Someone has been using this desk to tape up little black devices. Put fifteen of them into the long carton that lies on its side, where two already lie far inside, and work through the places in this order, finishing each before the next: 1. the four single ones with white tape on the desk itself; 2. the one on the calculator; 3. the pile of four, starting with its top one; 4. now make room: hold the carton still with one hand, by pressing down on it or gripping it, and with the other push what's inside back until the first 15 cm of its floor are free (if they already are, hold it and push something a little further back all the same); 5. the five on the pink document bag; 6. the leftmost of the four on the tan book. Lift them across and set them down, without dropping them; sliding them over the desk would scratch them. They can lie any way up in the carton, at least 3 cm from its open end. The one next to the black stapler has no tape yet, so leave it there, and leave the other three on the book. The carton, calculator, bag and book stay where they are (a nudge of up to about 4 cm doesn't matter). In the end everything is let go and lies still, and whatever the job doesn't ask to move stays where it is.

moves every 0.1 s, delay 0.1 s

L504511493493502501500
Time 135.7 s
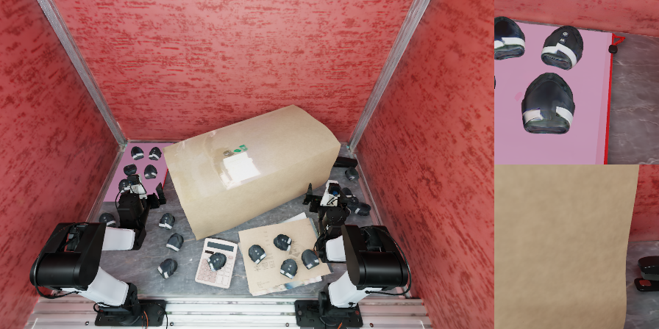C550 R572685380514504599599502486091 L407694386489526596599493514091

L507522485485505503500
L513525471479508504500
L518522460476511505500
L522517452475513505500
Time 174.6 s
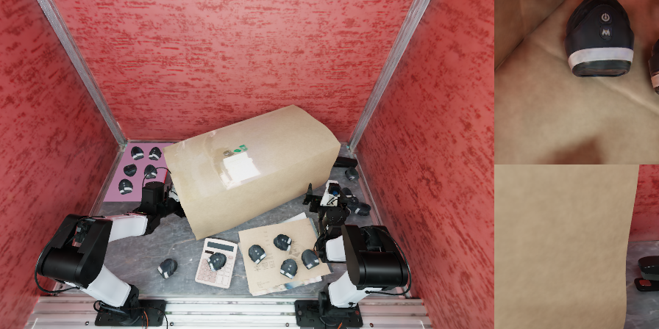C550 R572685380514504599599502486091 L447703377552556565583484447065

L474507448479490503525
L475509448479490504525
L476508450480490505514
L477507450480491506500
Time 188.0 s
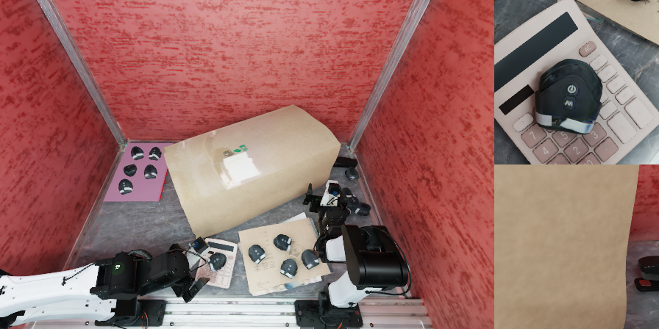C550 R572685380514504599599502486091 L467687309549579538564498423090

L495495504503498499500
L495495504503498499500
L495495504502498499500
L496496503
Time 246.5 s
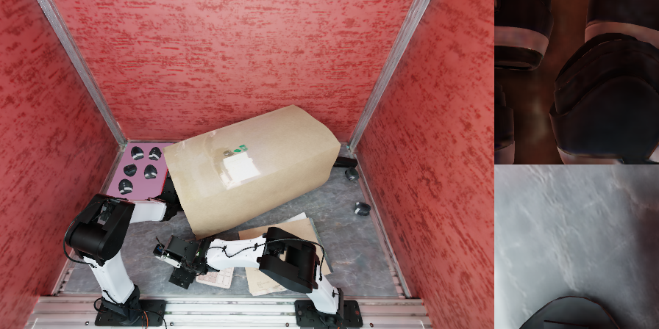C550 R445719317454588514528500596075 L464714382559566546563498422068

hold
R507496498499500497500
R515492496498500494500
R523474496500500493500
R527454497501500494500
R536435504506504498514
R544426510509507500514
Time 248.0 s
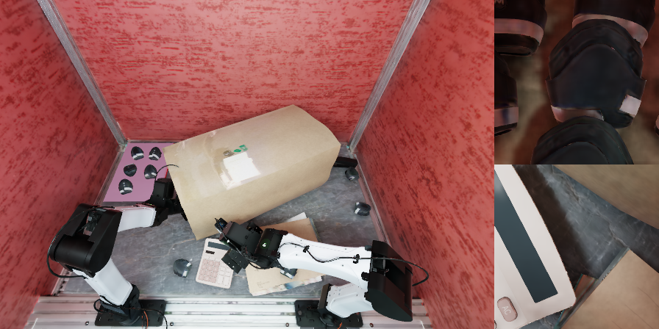C550 R502696332477584549569479569089 L455707373565559547560497420068

R588494542513545506500 L463487439497507500513
R587494542514548507500 L471491442496507501513
R586493542516550508500 L482500450494507503507
R586492540517551508500 L486506456492506503500
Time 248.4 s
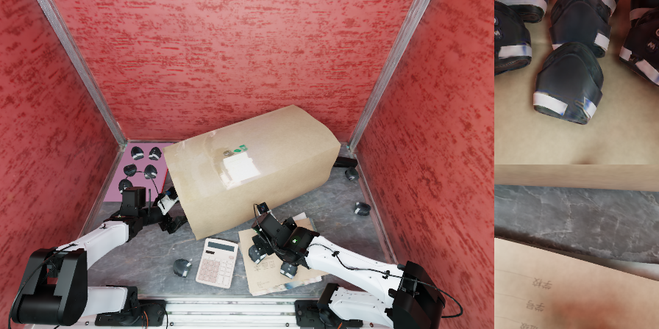C550 R530697344502578563594476526089 L443697360566557549558502419080

R586491538519551507500 L491509463492505503500
R585490536520551507500 L493510467492504503500
R584489533522551506500 L495510471493504503500
R585489532523551504500 L495510473493503502500
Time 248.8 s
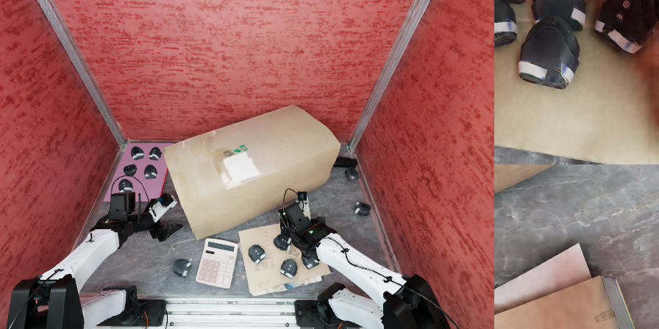C550 R558698354534569564594482470089 L440695353565561547556504417080

R586491529524551502500 L496510475493503502500
R587490527525550501500 L497509476493503502500
R579489523524544500500 L498508476494504502500
R571486522523538498500 L497507478494504503500
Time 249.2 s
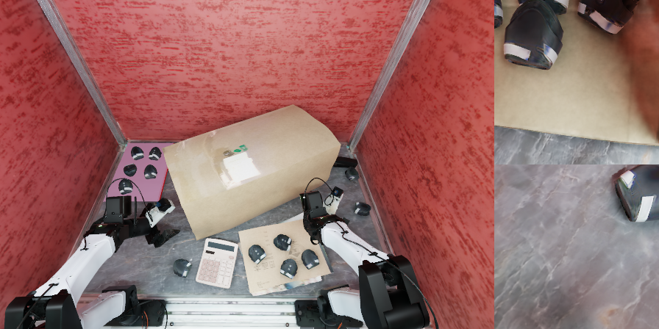C550 R588701360566560545562491422089 L438695347563564544554504416080

R549486519517526498500 L497506479494504503500
R534489513510516498500 L497505480495504504500
R518489508506508498500 L497503481496504504500
R510489505504505498500 L496502482496504505500
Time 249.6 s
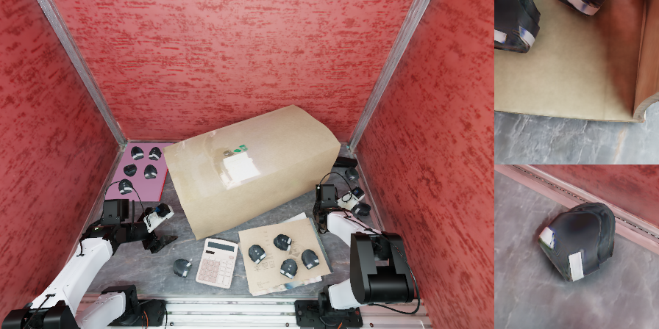C550 R598701363573556539549496413089 L438695343563566541551504414080

R507489505504503498500 L495502482495504506500
R507489504503503498500 L495503483495504506500
R507490503503503498500 L495504482495504507500
R506490503503503498500 L496505481495505508500
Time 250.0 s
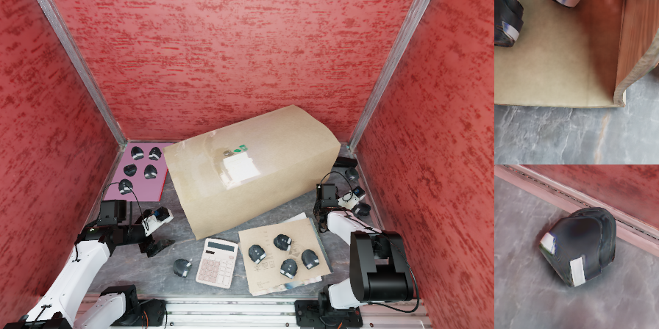C550 R598701364573556539548497413089 L437693339562569538547507412080

R505491502502503498500 L496504481495505508500
R503494502 L497504481494506508500
R502497500 L497504481494507509500
R501501498 L498504480494509509500
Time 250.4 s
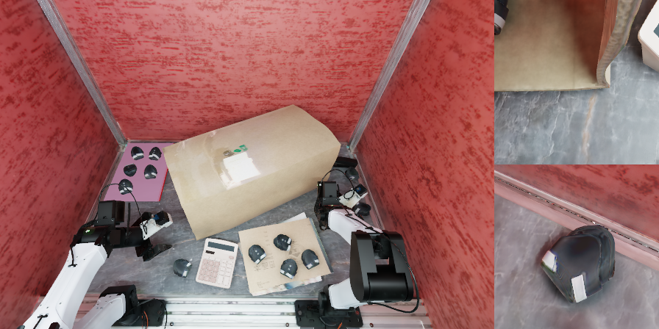C550 R599698365575554539546499411089 L436692335558574534542509410080

R501502498 L499504479493510509500
R500502498 L499504479493510509500
R500502498 L500504478492511510500
R499502499 L500505478492511510500
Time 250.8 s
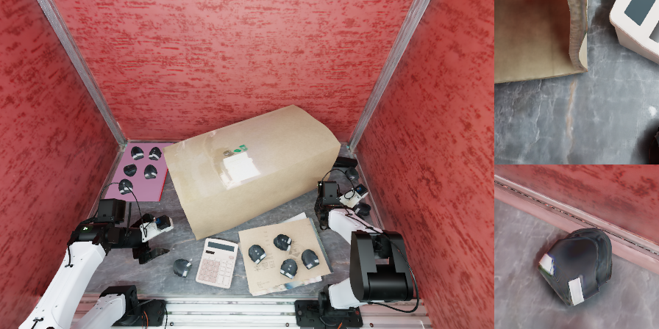C550 R600698364575554538546499411089 L436690331555579528533510406080

L499504478491512510500
L498505478491512510500
L498504477490513511500
L499504476490514511500
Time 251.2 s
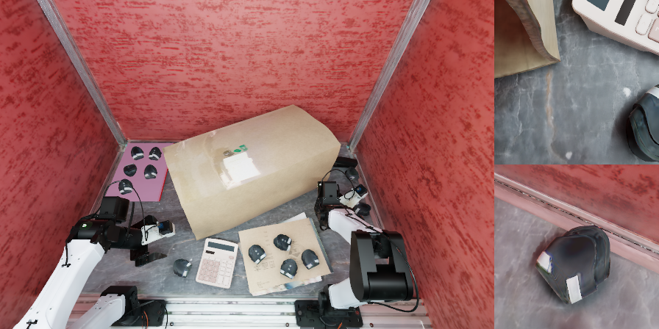C550 R600699364575554538546498411089 L437689327551584520521511403080

L498504476489515511500
L497504476489515511500
L497504476488516512500
L497503475488517512500
